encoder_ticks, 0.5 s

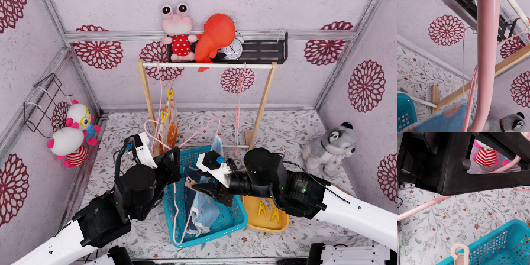R joints 61 70 69 -21 -10 -7, 159 57 346, 29 88 -37, 96 -29 6, 36. L joints -56 47 56 -22 -31 -54, 226 119 378, 90 -40 -17, -17 -68 71, 5. Camera -130 61 886, 64 -1 -77, -2 -100 -1
2739,2843,2831,1804,1932,1970,36,1412,2578,2682,1795,1690,1432,5

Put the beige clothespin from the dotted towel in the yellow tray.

2755,2886,2839,1856,1953,1980,31,1412,2578,2682,1795,1690,1432,0
